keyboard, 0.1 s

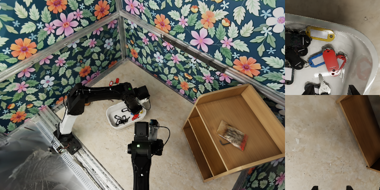R 80 796 242, 50 82 30, 86 -43 -27, 33. L -43 919 496, 12 99 9, 61 0 -80, 36. Camera 1010, 0 83 56, 100 0 0

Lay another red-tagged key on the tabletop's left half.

L> f9 w1
